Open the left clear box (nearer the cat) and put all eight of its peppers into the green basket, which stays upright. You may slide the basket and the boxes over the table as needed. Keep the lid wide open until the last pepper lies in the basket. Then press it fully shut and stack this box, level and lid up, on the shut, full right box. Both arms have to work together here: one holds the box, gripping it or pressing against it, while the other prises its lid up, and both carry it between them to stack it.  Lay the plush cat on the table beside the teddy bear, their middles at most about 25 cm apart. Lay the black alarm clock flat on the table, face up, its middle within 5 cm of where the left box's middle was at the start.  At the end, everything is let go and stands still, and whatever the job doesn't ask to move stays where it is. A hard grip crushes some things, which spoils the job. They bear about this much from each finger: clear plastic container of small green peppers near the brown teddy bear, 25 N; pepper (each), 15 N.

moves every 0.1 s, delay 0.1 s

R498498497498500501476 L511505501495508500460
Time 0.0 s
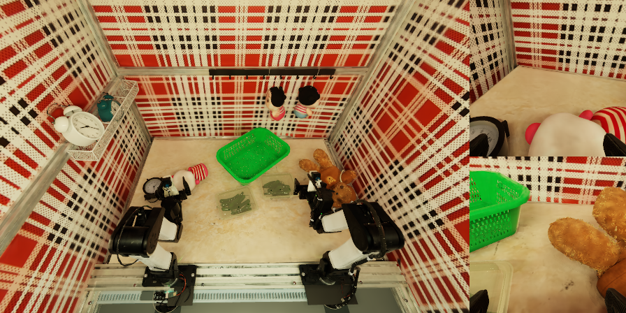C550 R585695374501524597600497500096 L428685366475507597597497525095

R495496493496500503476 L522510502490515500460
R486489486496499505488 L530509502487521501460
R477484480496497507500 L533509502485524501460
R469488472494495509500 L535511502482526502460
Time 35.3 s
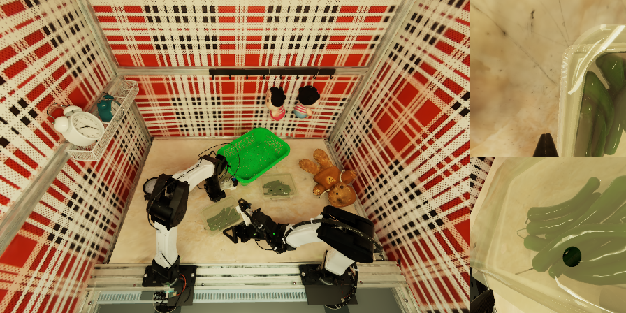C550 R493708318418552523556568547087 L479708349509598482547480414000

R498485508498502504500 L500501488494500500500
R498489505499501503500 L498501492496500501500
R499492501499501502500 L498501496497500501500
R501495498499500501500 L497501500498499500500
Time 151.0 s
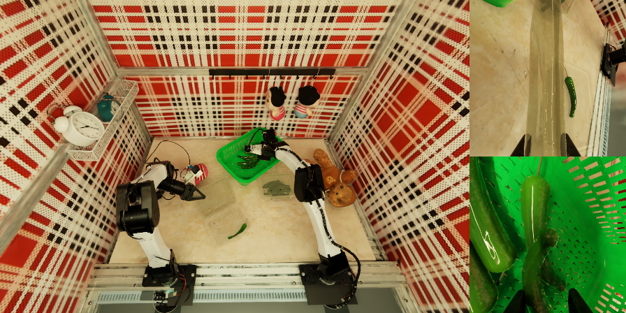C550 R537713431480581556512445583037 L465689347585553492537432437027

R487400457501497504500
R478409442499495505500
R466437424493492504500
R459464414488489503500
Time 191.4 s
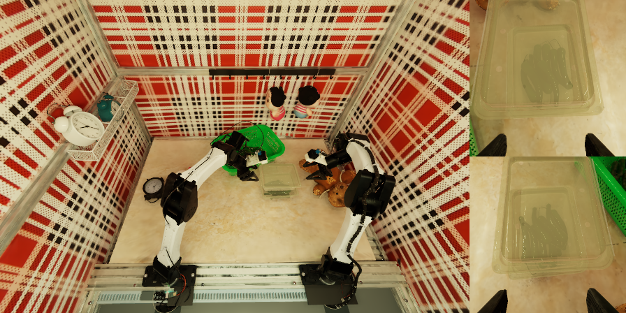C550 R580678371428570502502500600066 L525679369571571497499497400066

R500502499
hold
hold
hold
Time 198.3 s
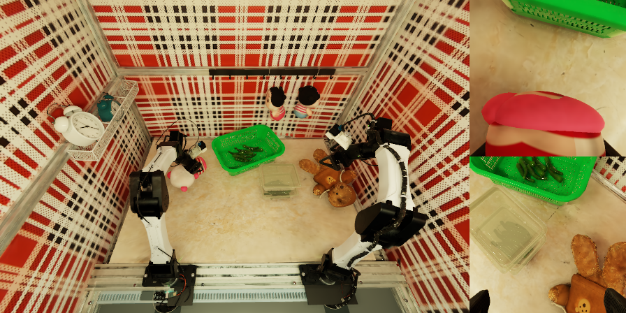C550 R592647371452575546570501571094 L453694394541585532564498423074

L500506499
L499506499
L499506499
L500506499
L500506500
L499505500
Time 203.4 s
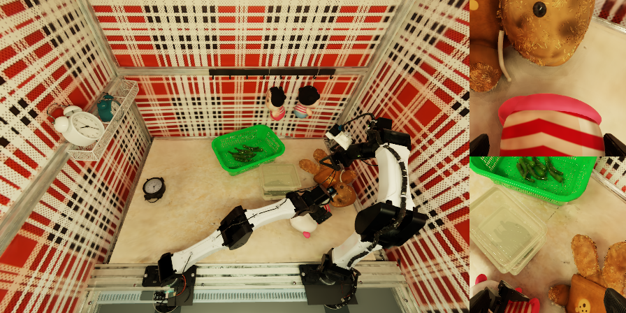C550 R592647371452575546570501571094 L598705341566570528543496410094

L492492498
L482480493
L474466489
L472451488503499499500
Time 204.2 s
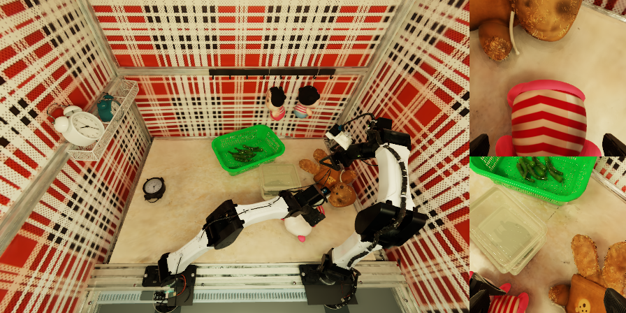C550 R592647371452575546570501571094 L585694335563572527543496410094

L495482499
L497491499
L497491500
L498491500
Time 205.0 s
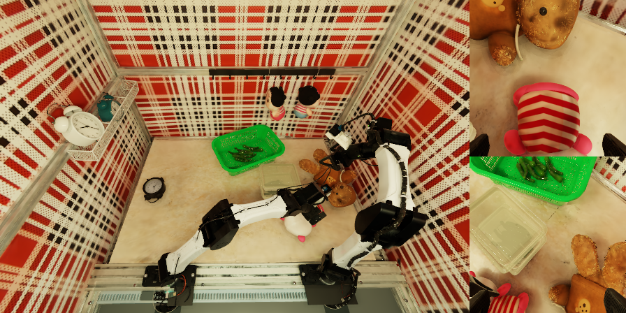C550 R592647371452575546570501571094 L584690334564571529544497410094

L500493500
L500498500
hold
L500502500
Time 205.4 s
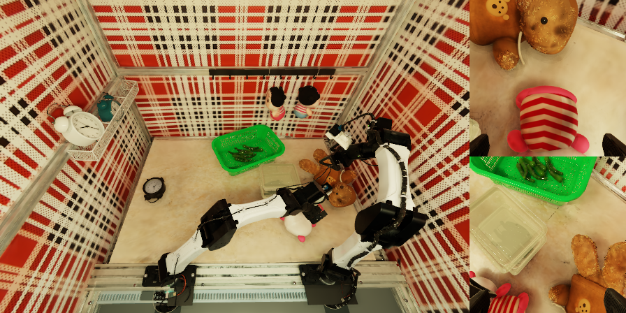C550 R592647371452575546570501571094 L584687335565570530544497410094

L500503500
L500503500
L500502500
L500502500
L500502500
L500502500
L500502500
L501507503501496500500
L502511506502492500500
L506525503502490500500
L511536500502490500500
L514545500501493500500
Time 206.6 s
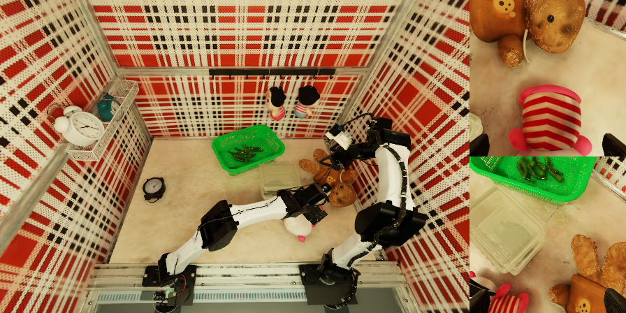C550 R592647371452575546570501571094 L584688335563569534549498413094

L514550503500494501500
L513549508500496502500
L512542512501497501500
L513532512
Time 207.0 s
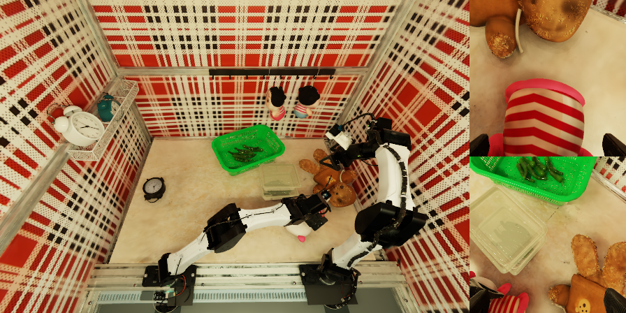C550 R592647371452575546570501571094 L587700334560571537553500415094

L514522512501498498500
L511519509500499498494
L507518507500499500494
L504516506500499500488
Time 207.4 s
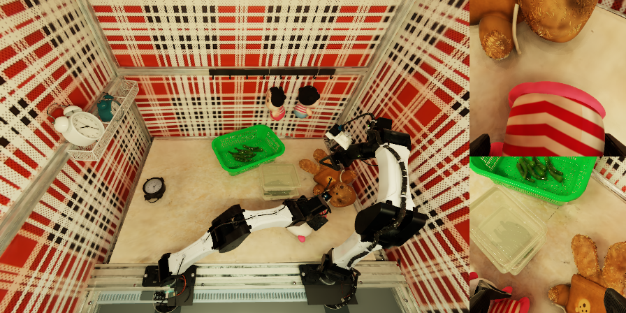C550 R592647371452575546570501571094 L590704335561570538553500415091

L503515506500499500488
L503515506499499501488
L502516505499499501488
L504518505499500503488
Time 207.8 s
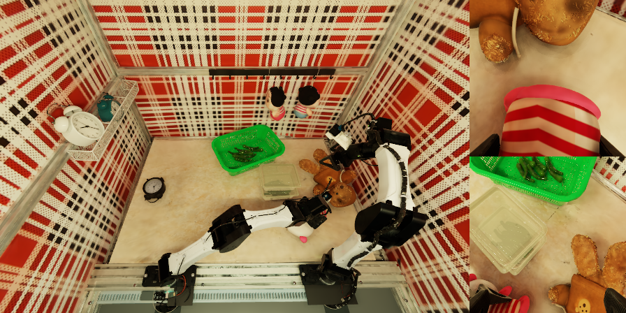C550 R592647371452575546570501571094 L591704336562569539553500416075

L504518506498500504488
L508517509498500504488
L507518511498500505488
L506518512498500505494
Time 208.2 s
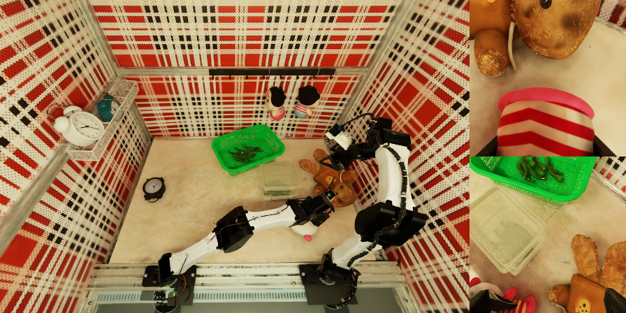C550 R592647371452575546570501571094 L596703338563567540554499416068

L504517512498500505494
L498518508497500506494
L494519504497500506504
L491518502497501507527
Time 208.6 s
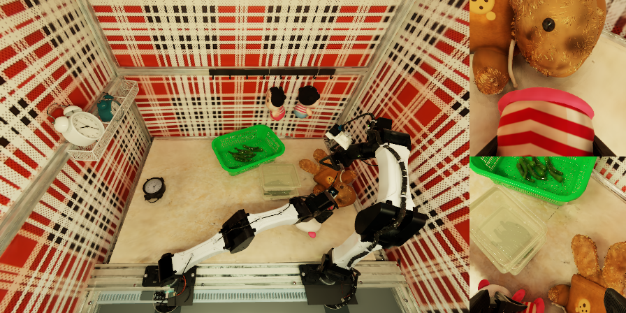C550 R592647371452575546570501571094 L600703341564565541555499416068

L491517501497501506527
L491517502497501506518
L490518502498500506500
L489512501498500506500
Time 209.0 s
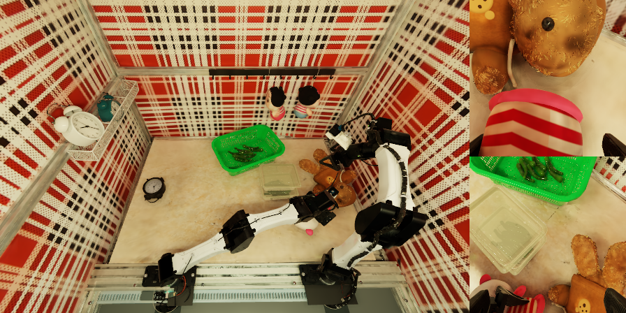C550 R592647371452575546570501571094 L600703341564566540554499416094

L487507499498500506500
L482495496498500506500
L477484492497500506500
L472470489497500505500
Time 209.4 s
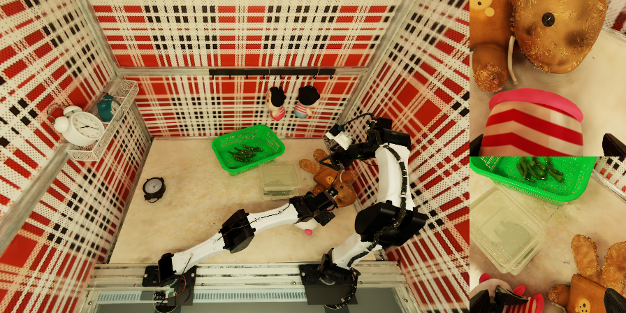C550 R592647371452575546570501571094 L598704340562567540554500416094

L472456487498500503500
L474441486
L478429485500500496500
L485431488501500494500
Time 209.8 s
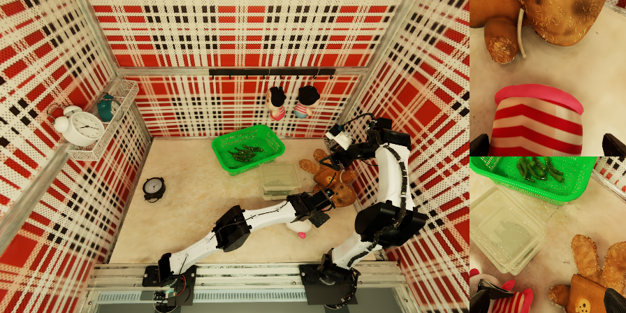C550 R592647371452575546570501571094 L589700337556574537554501416094

L489440491502500494500
L494457494502500495500
L496472494501500497500
L497477495
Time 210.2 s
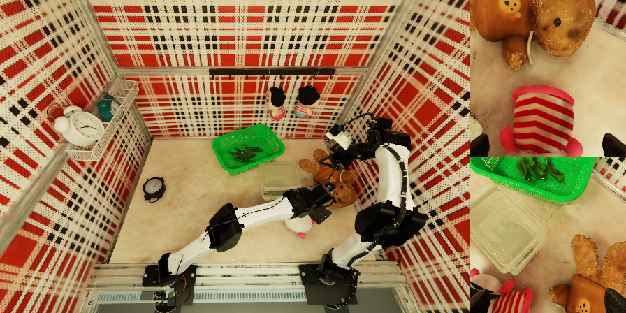C550 R592647371452575546570501571094 L587689336558572538554500416094

L498476495501500497500
L499475496502500496500
L500474496502500496500
L500474496502500495500
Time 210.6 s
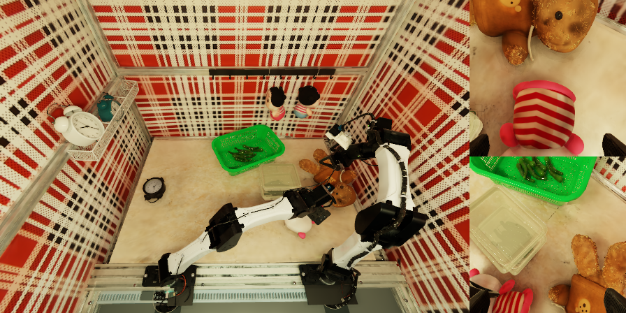C550 R592647371452575546570501571094 L586689336557573537555500416094

L501476497502500496500
L501484499502500497500
L501494501
L501502502
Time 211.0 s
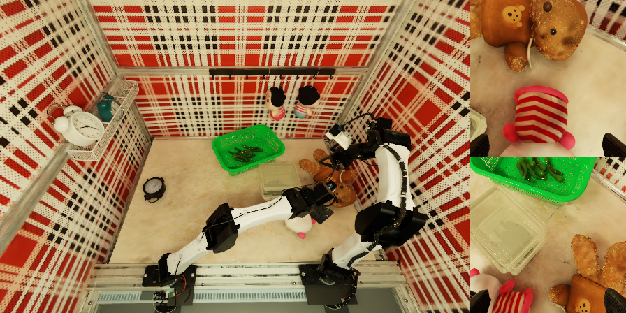C550 R592647371452575546570501571094 L586682334560570538554500416094

L501503502
L502503501
L502503501
L501503501
L501503501
L501504501
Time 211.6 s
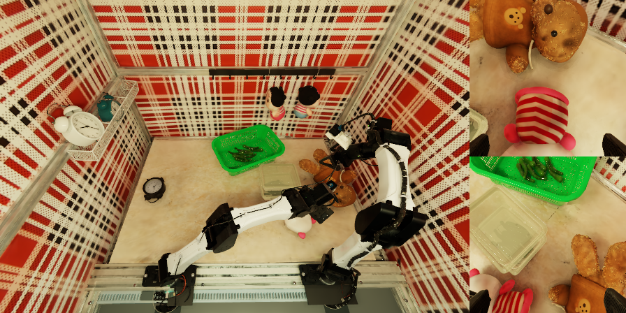C550 R592647371452575546570501571094 L586682335560570539555500416094

L500504500
L500505500
L500505500
L494504500
L489504499500501500500
L471503498499501501500
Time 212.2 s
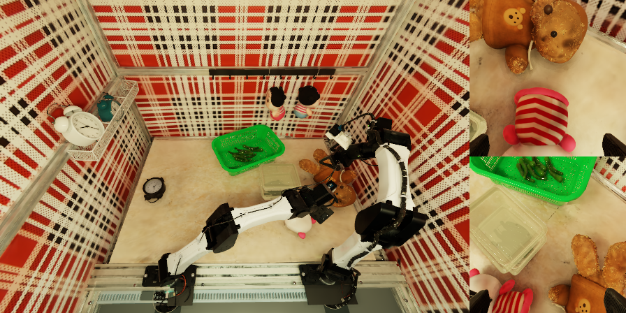C550 R592647371452575546570501571094 L585684334559571539554500416094

L460490498500501499500
L448477498500501496500
L442472502501500495500
L432479504500499496500
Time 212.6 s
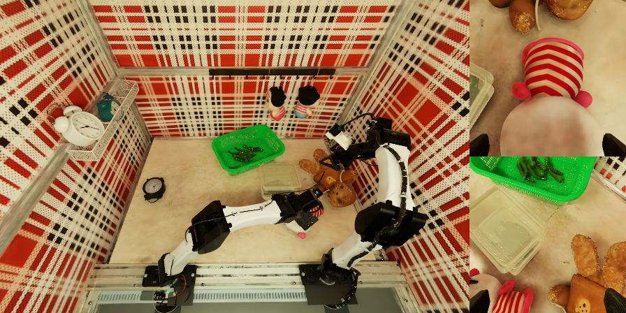C550 R592647371452575546570501571094 L569690331554576537554502416094

L426487502499499498500
L420495501498499500500
L419498500498498500500
L419498500498497500500
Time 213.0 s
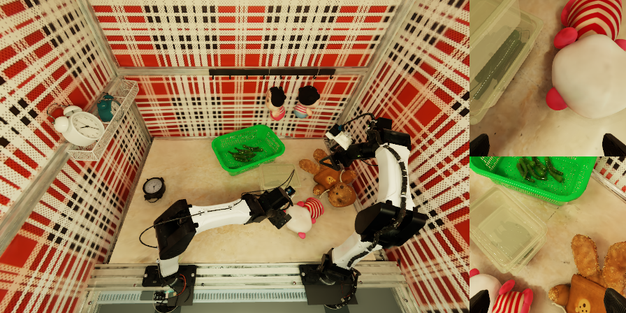C550 R592647371452575546570501571094 L542689332550578538558502419094

L419499500498496501500
L418501502497494502500
L417504503496493502500
L414508504495490504500
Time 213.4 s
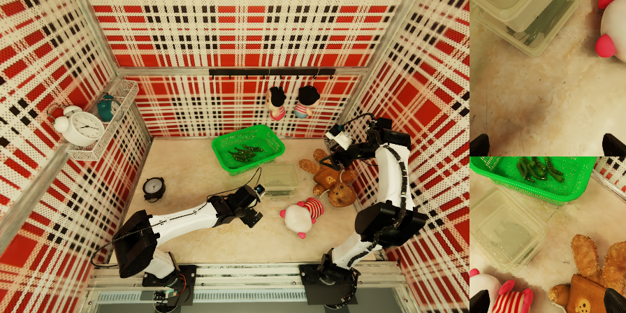C550 R592647371452575546570501571094 L514689334546578542565502424094

L414512503494489505500
L414513503493487505500
L415514504492485504500
L418514504492483503500
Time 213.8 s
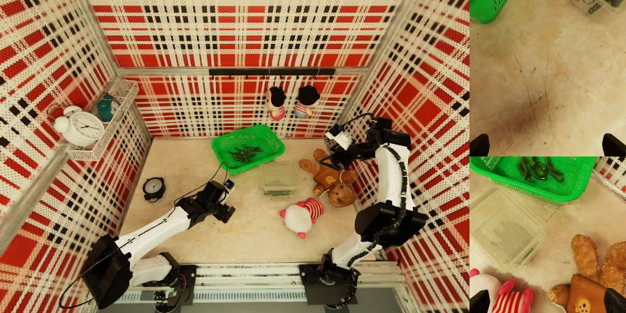C550 R592647371452575546570501571094 L485690339535580548579503438094

L423514505491483503500
L428514505491484502500
L430513507491484501500
L430514509492484500500
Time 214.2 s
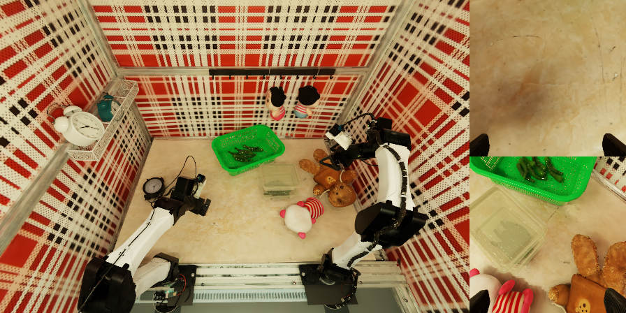C550 R592647371452575546570501571094 L457693345519583553592503462094

L430515511491484499500
L430513515492484499500
L430507521494484498500
L431502526496484498500
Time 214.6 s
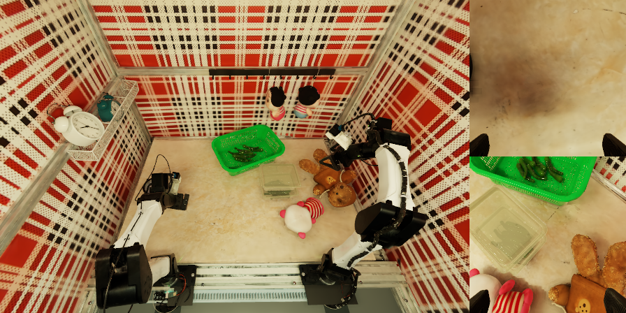C550 R592647371452575546570501571094 L430699349504588547599502487094

L429502529497484498500
L436501528498486498500
L442501526499487497500
L460500519500491497500
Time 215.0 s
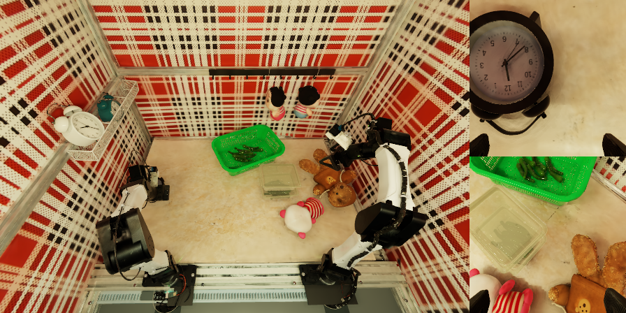C550 R592647371452575546570501571094 L406701358495591542600502508094

L473499514500495497500
L488498508500498497500
L496498504
hold
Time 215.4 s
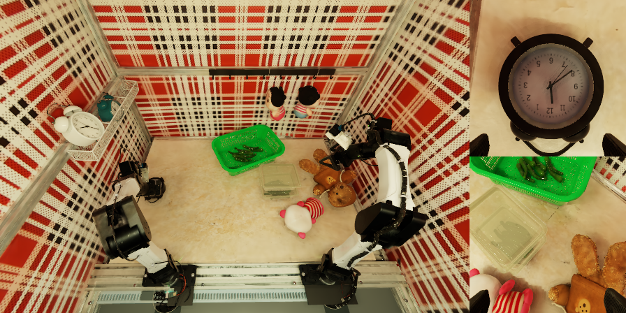C550 R592647371452575546570501571094 L397702362492590542599502515094

hold
hold
L502505503500501496500
L503511505500502495500
L504519506500502496500
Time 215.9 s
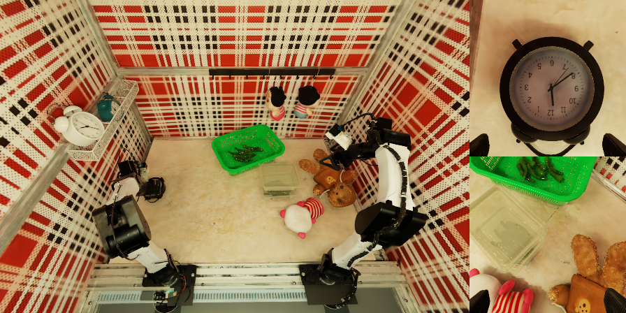C550 R592647371452575546570501571094 L397702363493591542599501515094

L503523506501502497500
L502525504501502498500
L504528500
L504527500
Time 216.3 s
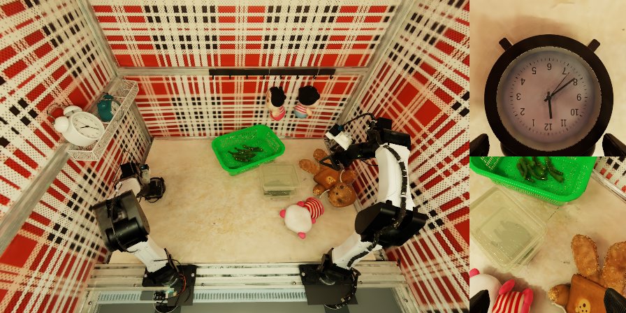C550 R592647371452575546570501571094 L397708364495591542599499514094

L503524502500501498500
L502517506
L502512509
L503506507
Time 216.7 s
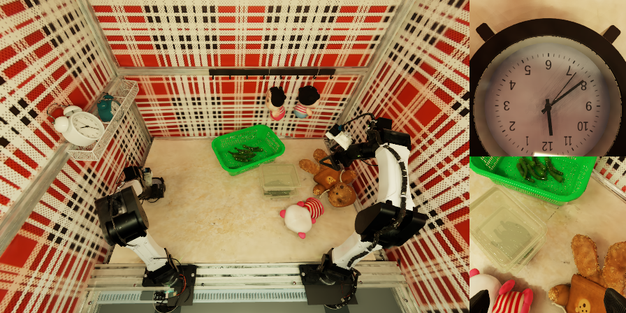C550 R592647371452575546570501571094 L397714365497591541599498514094

L502502506
L501499505501501500492
L501499505501501500492
L501499504501500499484
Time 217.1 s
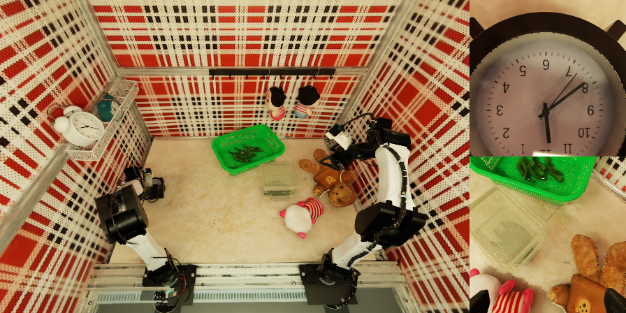C550 R592647371452575546570501571094 L397716365497592540599497514091

L501499503501500499492
L502495502500500499492
L502491501500501499492
L502480502
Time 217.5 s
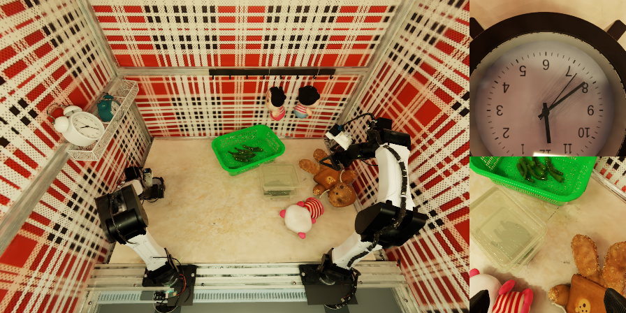C550 R592647371452575546570501571094 L397716365497592540599497514091

L501470503
L500467504503500500490
L500467504504500501490
L502474502504500501490
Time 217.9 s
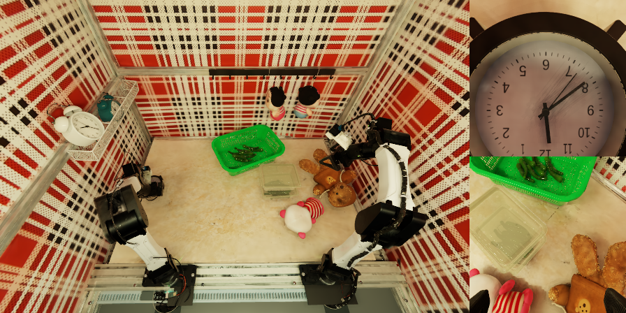C550 R592647371452575546570501571094 L397712365498592538599497514091

L501480503503501501490
L501483503503501501490
L501484504504500501490
L501485504504500501490
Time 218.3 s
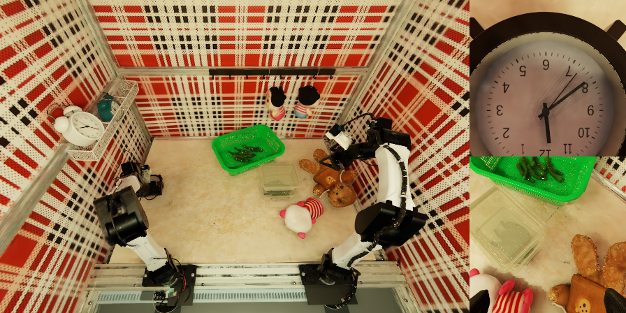C550 R592647371452575546570501571094 L397710365498593538599496514091

L501485504504500501490
L501486504504501501490
L501489504503501500490
L501494503
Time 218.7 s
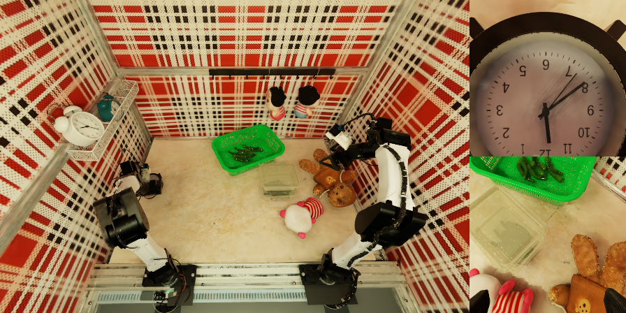C550 R592647371452575546570501571094 L397707365497592540599497514091

L501499502
hold
hold
hold
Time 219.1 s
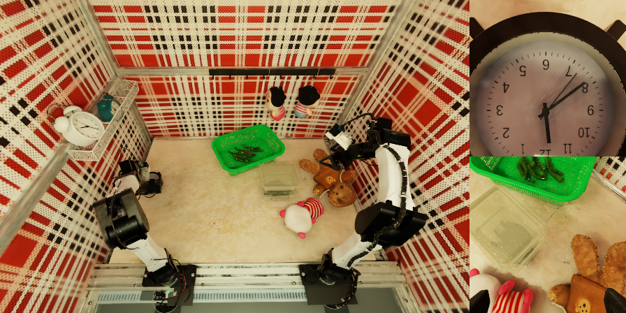C550 R592647371452575546570501571094 L397706366498591541599497513091

hold
L507501499500502500490
L513501497500504500490
L532501493500509500490
L548501487500513500490
L568503481500519500490
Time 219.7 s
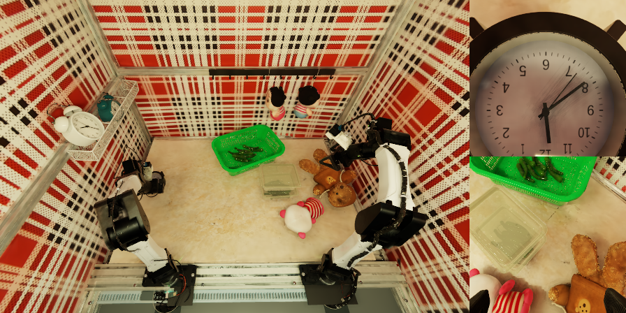C550 R592647371452575546570501571094 L402705366500591542600496508091

L578503479500523500490
L584504478500526500490
L584504479500527500490
L583505478500528500490
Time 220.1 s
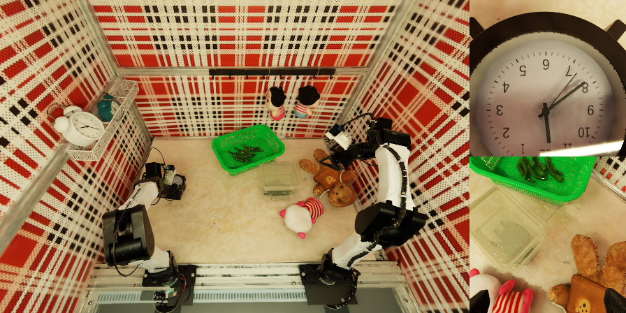C550 R592647371452575546570501571094 L429703360511590541598497482091

L581506477499528500490
L580507476499528500490
L580507476499528500490
L579508475499527500490
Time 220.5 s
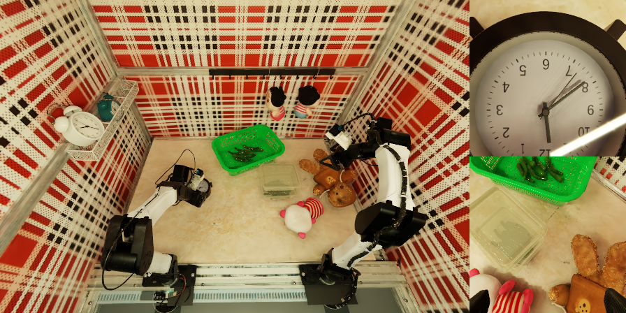C550 R592647371452575546570501571094 L458703354525590536586497449091

L577507477499526501490
L573506483500523500490
L570504491501521500490
L554511497502515500490
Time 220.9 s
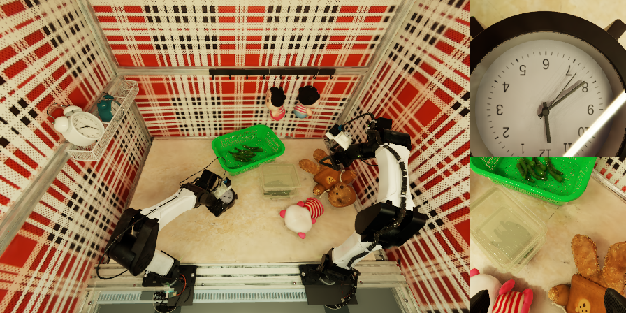C550 R592647371452575546570501571094 L484703345535590525564496424091

L540519500502510500490
L519528502501504500490
L507532504
L501529504
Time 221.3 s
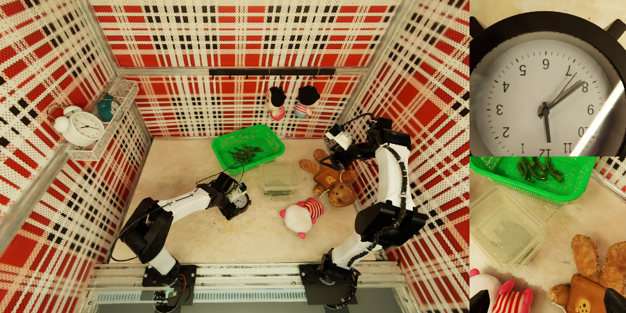C550 R592647371452575546570501571094 L497707343539590521554496416091

L498528501
L497522500
L498516501
L498513501500499502514
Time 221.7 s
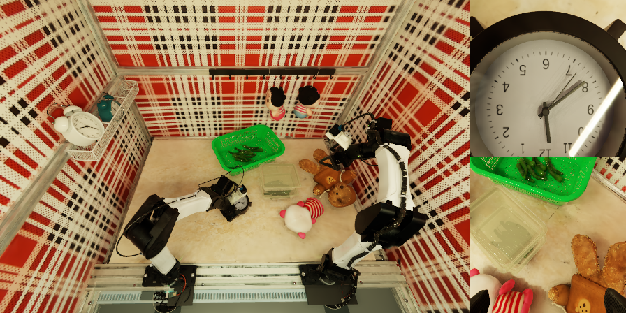C550 R592647371452575546570501571094 L498712343540589522554497416091

L497513500499499502505
L496513499499499503500
L495513497498499503500
L489512492497499504500
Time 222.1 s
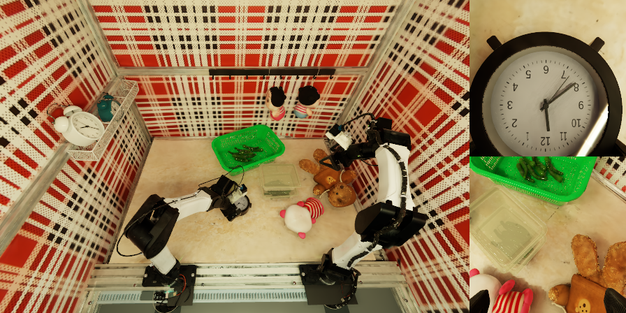C550 R592647371452575546570501571094 L498711344541588523554497416094

L484510488496499505500
L482497486496499505500
L481482486496499504500
L481461486497500504500
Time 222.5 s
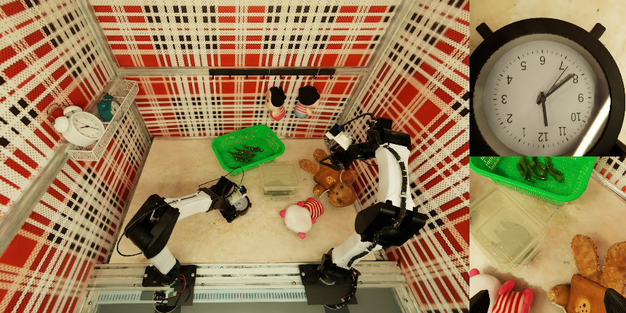C550 R592647371452575546570501571094 L497712343539589521554497416094

L481446488497500503500
L479437490498500502500
L474437487498499503500
L474456483496500504500
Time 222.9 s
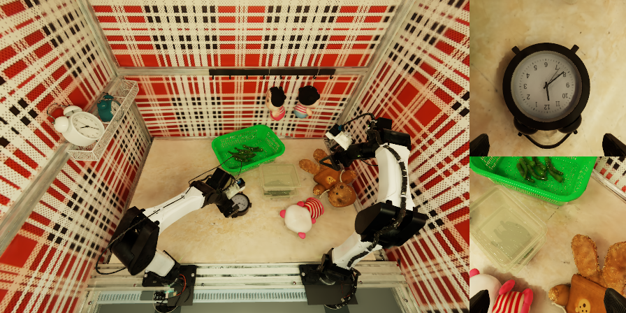C550 R592647371452575546570501571094 L495693342541588525554499416094

L477472482494500505500
L482492484493500505500
L486501487494500505500
L489502490496500503500
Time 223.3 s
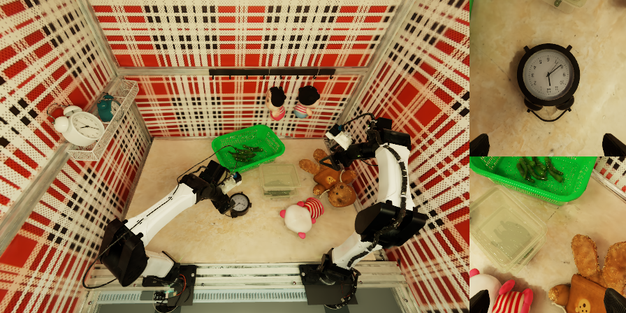C550 R592647371452575546570501571094 L491683340540588524554498416094

L491500494497500502500
L492499495
L493499496
L495498496
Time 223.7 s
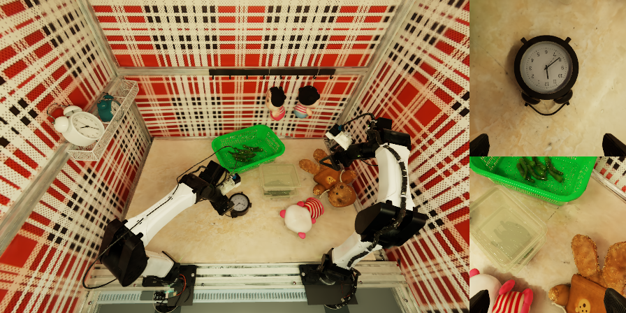C550 R592647371452575546570501571094 L489683339539590522555497416094

L497498498
L499498499
hold
hold
